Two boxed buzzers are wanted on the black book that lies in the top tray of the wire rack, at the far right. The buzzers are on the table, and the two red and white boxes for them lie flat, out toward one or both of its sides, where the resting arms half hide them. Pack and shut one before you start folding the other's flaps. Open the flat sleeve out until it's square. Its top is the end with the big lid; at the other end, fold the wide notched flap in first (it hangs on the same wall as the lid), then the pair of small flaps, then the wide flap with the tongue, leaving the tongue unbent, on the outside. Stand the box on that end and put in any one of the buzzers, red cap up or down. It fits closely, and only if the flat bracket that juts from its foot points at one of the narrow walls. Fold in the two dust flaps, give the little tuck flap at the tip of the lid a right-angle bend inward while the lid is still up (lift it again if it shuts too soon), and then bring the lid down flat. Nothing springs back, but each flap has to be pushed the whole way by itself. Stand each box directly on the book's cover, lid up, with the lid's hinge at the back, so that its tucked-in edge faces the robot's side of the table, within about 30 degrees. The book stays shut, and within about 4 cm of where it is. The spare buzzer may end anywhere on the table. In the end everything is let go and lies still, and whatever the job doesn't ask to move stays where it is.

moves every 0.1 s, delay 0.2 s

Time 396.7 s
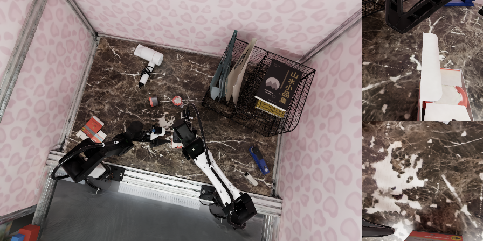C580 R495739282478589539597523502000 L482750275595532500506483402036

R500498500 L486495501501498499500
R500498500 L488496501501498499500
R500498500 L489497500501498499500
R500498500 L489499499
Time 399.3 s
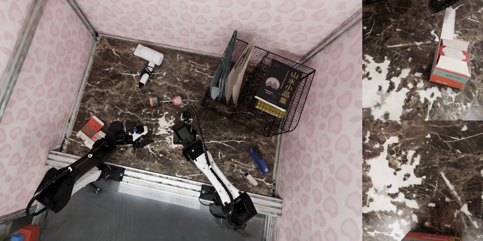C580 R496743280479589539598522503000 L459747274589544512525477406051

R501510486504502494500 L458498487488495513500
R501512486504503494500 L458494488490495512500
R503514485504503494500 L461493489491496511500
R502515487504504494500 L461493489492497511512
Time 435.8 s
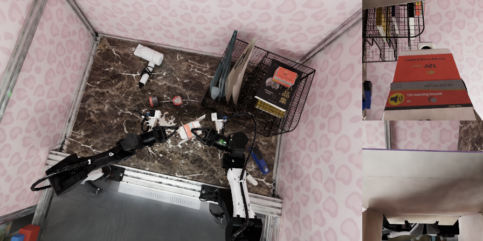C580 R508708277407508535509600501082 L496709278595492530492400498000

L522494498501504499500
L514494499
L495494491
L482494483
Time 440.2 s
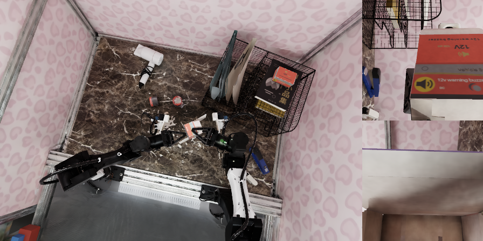C580 R509707277407508536509600501082 L503715274597498525497400501000

L482486492503500496500
L485485494503500496500
L487490496502500497500
L485492496
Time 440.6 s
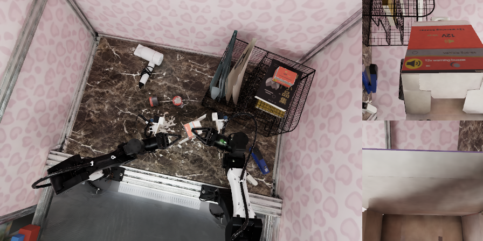C580 R509707277407508536509600501082 L496712271597494525494400500000

L487492497502499498500
L489493497
L491496498
L491497498501500499500
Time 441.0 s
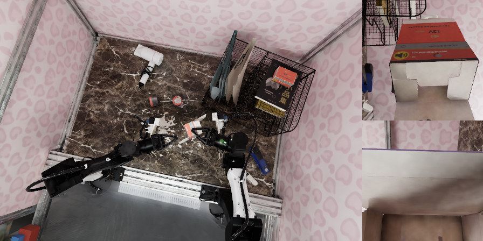C580 R509707277407508536509600501082 L492710270596492525492400499000

L491497499
L492499499
L495498499
L497499499
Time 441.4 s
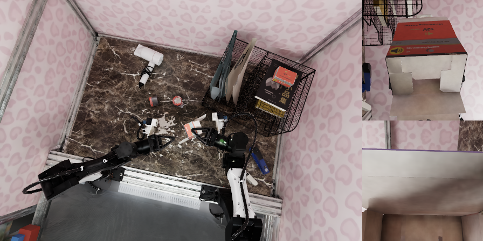C580 R509707277407508536509600501082 L490709269596490526490401497000

hold
L499503500
L500502500
L500502500
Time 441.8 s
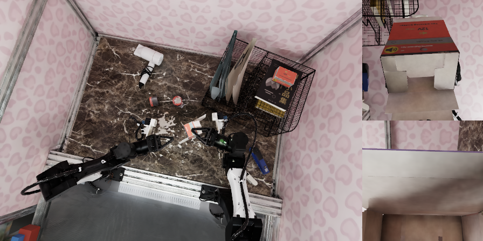C580 R509708277407508536509600501082 L489708269596489526490401497000

hold
hold
hold
hold
hold
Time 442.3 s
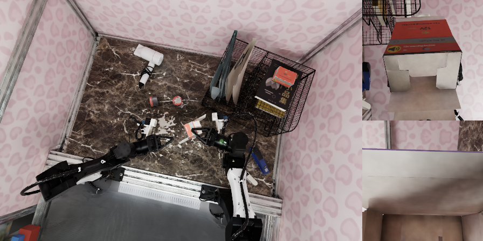C580 R509708277407508536509600501082 L489709269596490525491400498000

hold
hold
R502500500501506500490 L501500500499495500500
R504500500502512500490 L502501499498490501500
R505500498502516500490 L503501495497489502500
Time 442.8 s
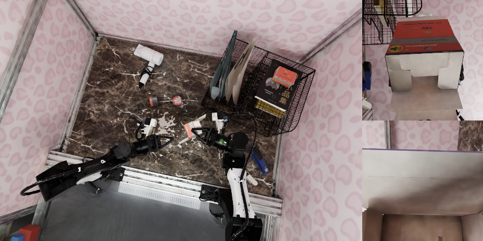C580 R509708277407508536509600500082 L489709269596491525491400498000

R506496497503518501490 L503501492497489502500
R506493499504519501490 L501502493497489502500
R507495500503519501490 L500503493497488503500
R507496501503520501490 L499502491497490503500
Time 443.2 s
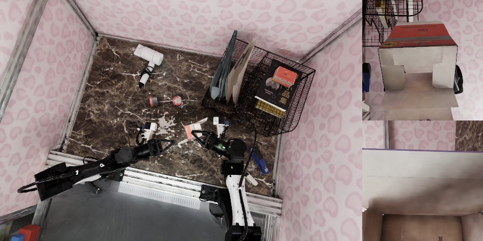C580 R509709274413508549510600500082 L491709264594493533492400500000

R508497501502520502490 L498500489498491502500
R508499503501516502490 L507499494498494502500
R508500505500512502490 L518499498499497502500
R508502507499508501490 L526498504499498502500
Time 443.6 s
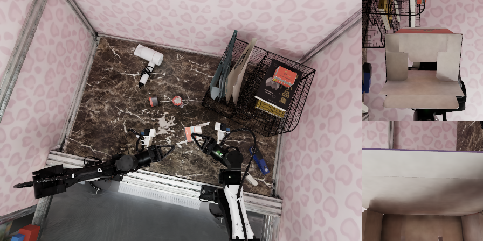C580 R509707272420506560510599503081 L491708259593494537493400502000

R506502505499506501490 L531498504500499502500
R504501503499504501490 L520498513500496502500
R504501502499503501490 L510499522500493501500
R503501501 L503500530500491501500
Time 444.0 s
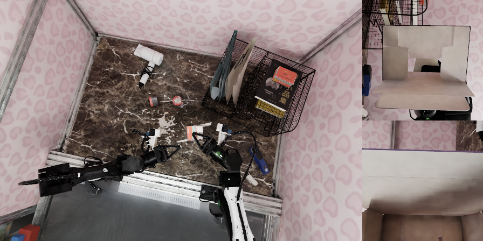C580 R510708274423507564510599501082 L498708261592496538495400502000

L502501535500490501500
L509500531500492501500
R500498499 L515499525500494501500
R499498499 L522498517500496501500
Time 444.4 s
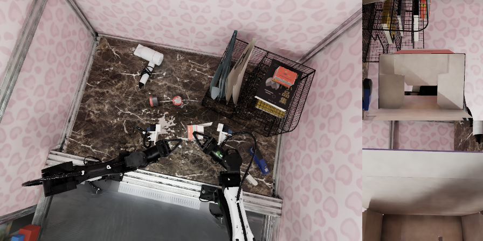C580 R511708274425507565509600500081 L498708270589497545496400502000

R499498499 L526498512
L520500508
L512501504
R496499497 L507501502
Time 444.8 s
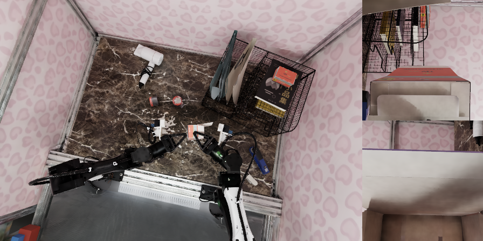C580 R512708275427507567509600500081 L504707274588498548496400502000

R495499496 L506500501
R496499496 L494502501
R496499496 L484503500500498500500
R496499496 L477504500
R498499498 L479502499
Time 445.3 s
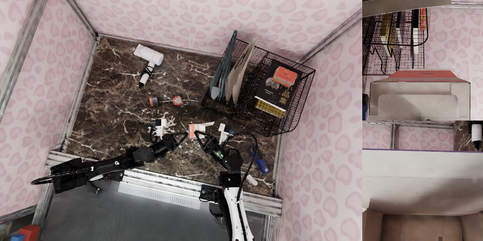C580 R511708274425507566509600500081 L503708275587498549496400502000

R503499503 L482500500
R505500504500504500490 L484501499500498499500
R505500504500504500490 L483504499
R504500504500503500490 L484503500
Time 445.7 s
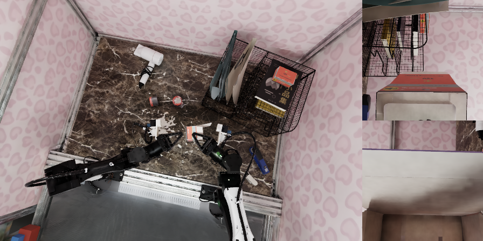C580 R510708273423506563509600501081 L497708274587498550496400502000

R503501504 L486501501
R503501503 L487502501
R502501503 L488503499
R501502502 L488504499500499500500
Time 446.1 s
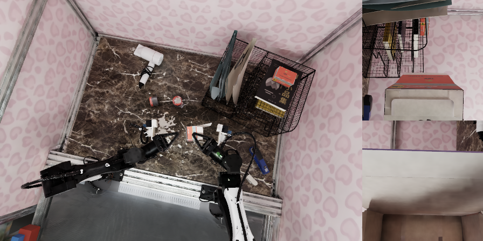C580 R510707273424506564509600502081 L493708275586497551495400502000

R501502502 L491503499
L494504499
L496503500
L496503500
